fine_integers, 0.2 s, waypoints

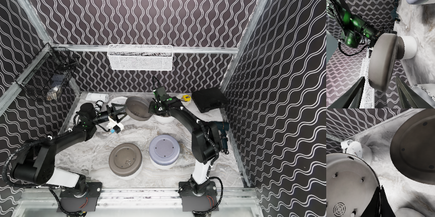R 398 -57 174, 44 41 -80, 3 -89 -45, 4. L 348 92 238, 44 -90 -7, 2 9 -100, 64. Camera -153 -94 885, 62 -3 -78, -1 -100 3
39792,-5736,17385,-26110,1109,-6169,398,34823,9202,23817,-4073,20396,-18699,6362

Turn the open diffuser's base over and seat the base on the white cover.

39797,-5740,17366,-26115,1111,-6168,0,35109,9194,24327,-3878,20176,-18618,6422
